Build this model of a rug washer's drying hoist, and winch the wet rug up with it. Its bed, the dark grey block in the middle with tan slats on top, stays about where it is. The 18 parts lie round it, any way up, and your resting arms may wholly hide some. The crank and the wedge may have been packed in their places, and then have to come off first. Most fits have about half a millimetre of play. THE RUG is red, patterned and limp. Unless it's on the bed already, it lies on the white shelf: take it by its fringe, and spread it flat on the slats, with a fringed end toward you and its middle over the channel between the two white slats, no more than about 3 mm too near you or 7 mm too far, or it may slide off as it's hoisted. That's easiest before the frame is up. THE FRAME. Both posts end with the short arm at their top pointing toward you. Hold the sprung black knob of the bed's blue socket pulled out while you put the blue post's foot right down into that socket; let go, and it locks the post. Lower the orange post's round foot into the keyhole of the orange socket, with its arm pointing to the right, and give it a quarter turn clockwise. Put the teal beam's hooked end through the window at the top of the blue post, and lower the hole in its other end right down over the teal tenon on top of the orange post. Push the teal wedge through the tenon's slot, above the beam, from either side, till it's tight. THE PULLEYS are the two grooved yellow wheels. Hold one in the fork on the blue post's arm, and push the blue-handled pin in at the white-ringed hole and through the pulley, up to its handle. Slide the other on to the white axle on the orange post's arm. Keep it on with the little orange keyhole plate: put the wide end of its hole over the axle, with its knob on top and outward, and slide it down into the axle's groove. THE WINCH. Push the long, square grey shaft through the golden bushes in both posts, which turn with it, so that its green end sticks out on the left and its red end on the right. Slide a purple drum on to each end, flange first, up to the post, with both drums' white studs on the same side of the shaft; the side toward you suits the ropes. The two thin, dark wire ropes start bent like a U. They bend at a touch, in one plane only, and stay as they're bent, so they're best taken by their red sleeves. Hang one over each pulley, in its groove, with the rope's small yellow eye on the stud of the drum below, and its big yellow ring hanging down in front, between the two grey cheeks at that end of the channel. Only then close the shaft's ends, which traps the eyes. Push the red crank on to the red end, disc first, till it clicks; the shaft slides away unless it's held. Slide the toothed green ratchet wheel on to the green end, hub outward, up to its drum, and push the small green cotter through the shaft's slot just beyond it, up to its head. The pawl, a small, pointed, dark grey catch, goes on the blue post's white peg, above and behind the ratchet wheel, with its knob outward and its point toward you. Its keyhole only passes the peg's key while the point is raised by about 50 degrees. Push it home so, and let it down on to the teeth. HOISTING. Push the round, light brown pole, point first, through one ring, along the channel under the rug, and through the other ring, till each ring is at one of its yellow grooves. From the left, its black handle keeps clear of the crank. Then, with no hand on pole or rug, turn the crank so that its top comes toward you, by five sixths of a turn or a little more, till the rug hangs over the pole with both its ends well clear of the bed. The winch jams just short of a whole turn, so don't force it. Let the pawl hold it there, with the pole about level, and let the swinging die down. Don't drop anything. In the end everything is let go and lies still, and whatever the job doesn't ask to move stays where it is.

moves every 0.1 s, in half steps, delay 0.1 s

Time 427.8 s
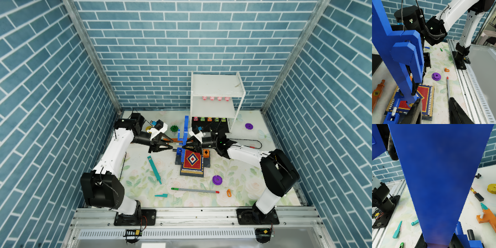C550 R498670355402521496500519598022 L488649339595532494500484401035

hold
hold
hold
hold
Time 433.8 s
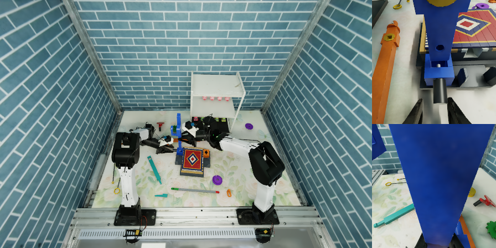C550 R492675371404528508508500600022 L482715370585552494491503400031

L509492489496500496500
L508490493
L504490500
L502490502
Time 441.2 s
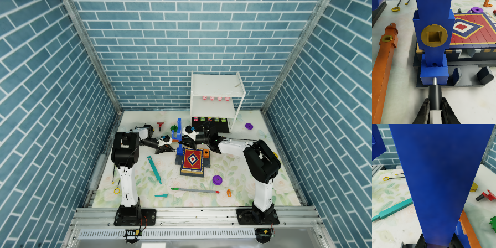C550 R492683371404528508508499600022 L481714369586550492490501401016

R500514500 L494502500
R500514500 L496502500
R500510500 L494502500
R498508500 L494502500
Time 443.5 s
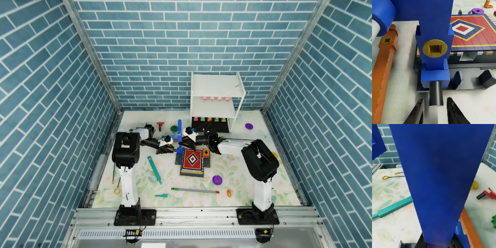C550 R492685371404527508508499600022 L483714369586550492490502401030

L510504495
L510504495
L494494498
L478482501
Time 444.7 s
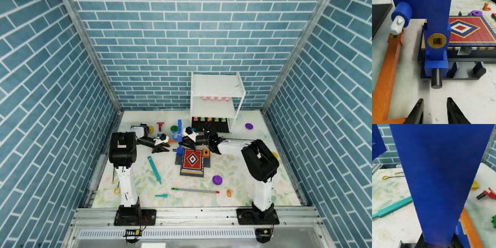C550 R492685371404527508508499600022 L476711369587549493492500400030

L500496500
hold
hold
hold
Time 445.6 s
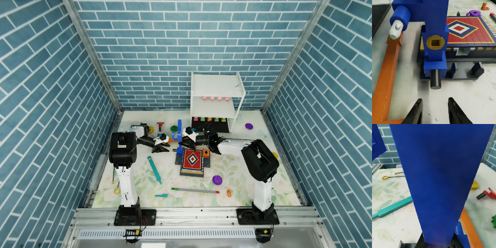C550 R492685371404527508508499600022 L477711369586551492491500400035

R504498498500502498516 L541484573506488524500
R504498498500502498514 L531496580505486522500
R512496495 L525510580501484522500
R520496493 L519528573495482520500
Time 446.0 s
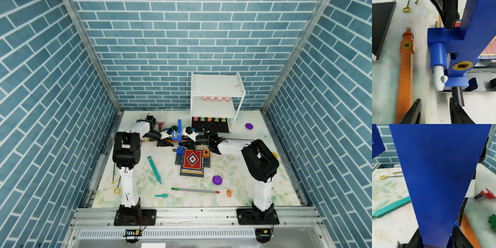C550 R492685372404527510509497600037 L484706379580559496492504400037

R521492491 L518542563493484518500
R521486491 L515542551493486516500
R522480493 L513536545495488512500
R521478491 L511528541497488510500
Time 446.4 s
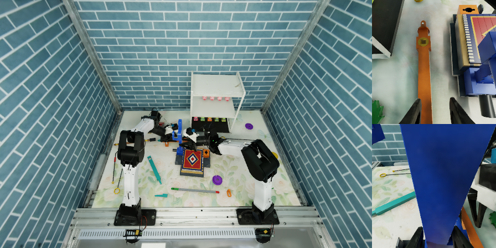C550 R494687372405528510510498600037 L487708387575566500497503400037

R519478491 L506526530497490508500
R521476487 L503524518496492504500
R523474486496496500500 L503522512496494502500
R527472486494496500500 L503522512
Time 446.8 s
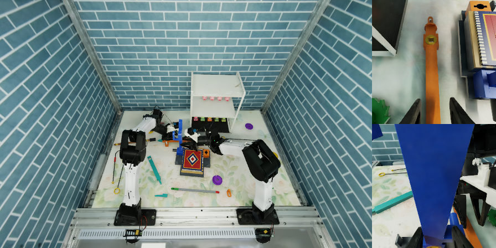C550 R495687372405528511510497599037 L487709390573569501500502400037

R527472484496496502500 L503522512
R527470482496496502500 L503520510
R521470481496494502500 L503518508
R515468483498494502500 L502508506
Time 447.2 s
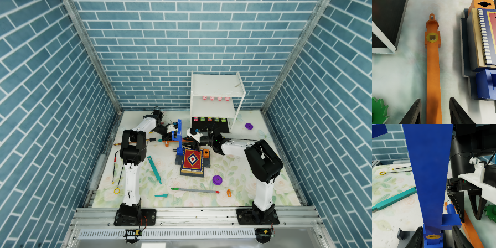C550 R499687372405529511511498599037 L487711390572569501501501400037

R511470485498494502500 L502504504
R509472483498494502500
R509472485496496502500
R509472485
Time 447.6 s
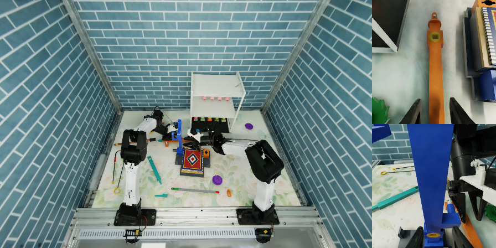C550 R499687372405529510510498599037 L488711391572569502502501400037

R507476487
R503486492
R502500494
R502508498
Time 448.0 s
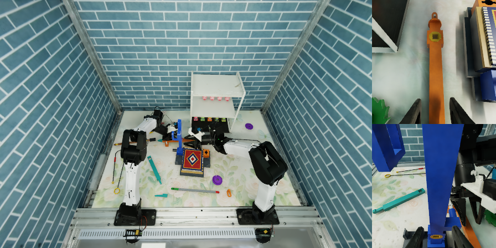C550 R500682370404527509509498600037 L488711391572569502502501400037

R500506500
hold
hold
hold
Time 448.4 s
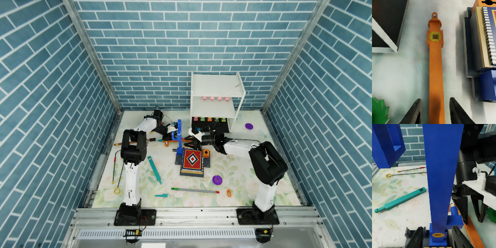C550 R500683370404528508509500600037 L488711391572569502502501400037

L514514499
L526524498
L528528498
L526530498
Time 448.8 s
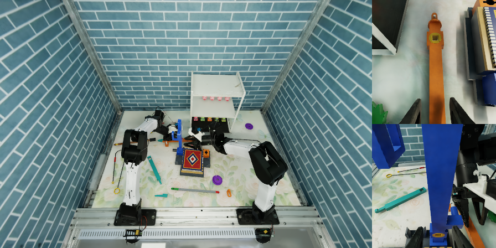C550 R500683370404528508509500600037 L490713391572569501501501400037

L520526503
L514522505
L512520503
L510516503
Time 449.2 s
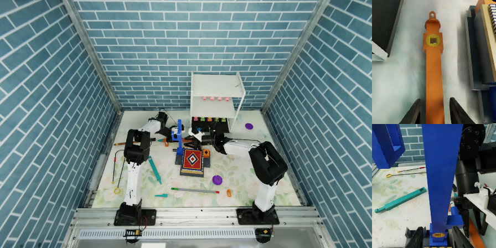C550 R500683370404528508509500600037 L494717391572569501500501400037

L510516501
L510516501
L512516501
L508514501
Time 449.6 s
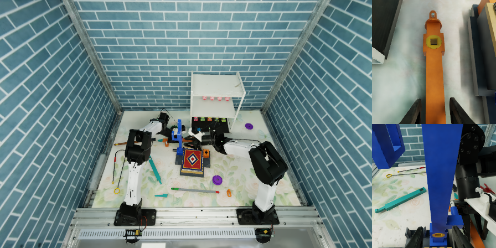C550 R500683370404528508509500600037 L496718391572569501501501400037

L504512502
L500508500
L498506500
L498506500
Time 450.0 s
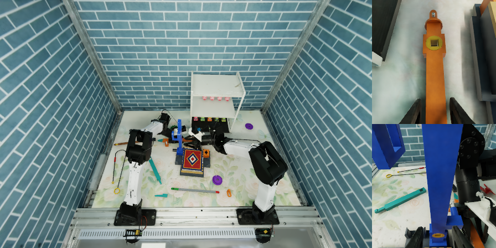C550 R500683370404528508509500600037 L497719391572569501501501400037

L498504500
L498504500
hold
hold
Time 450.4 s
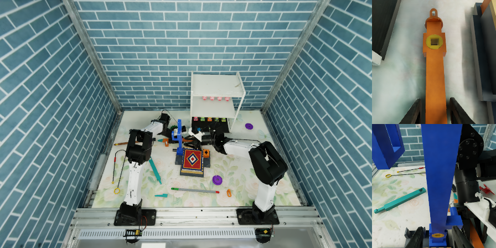C550 R500683370404528509509499600037 L497720391572569502501501400037

hold
hold
L500500500500502500463
L500500500500502500463
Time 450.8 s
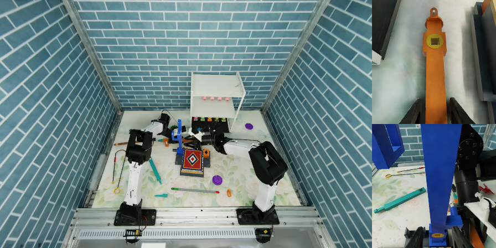C550 R500683370404528509509499600037 L497720391572569502501501400029

L500500500500502500479
L500500500500500500479
L500500500500500500479
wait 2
L500486500
L500472500
L500446500
L500420502
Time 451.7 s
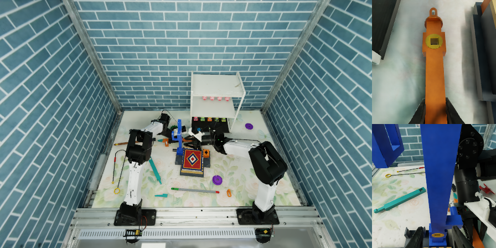C550 R500683370404528509509500600037 L496720391572569501502500400022

L500424504
L502432506508502497490
L502442504508502497490
L503442508510502495490
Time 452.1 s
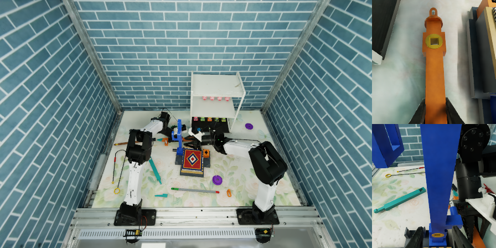C550 R500683370404528509509500600037 L496717390571571498502496400022

L505444510512502495490
L505446512514502495490
L505450510514502495490
L505454510512500495490
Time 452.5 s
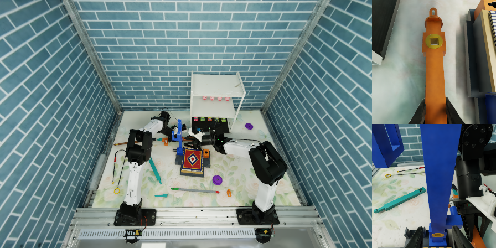C550 R500683370404528509509500600037 L496715390571571498501496400022

L505468508508500495490
L502486504
hold
L502508498
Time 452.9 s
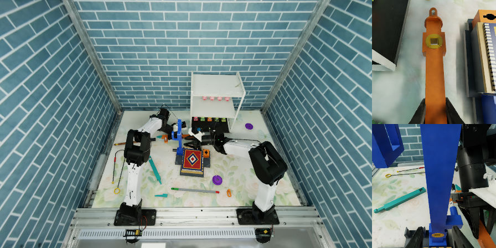C550 R500683370404528509509500600037 L496710391571570502501501400022

L504506498
L502506498
L502508498
L502508498
L502508498
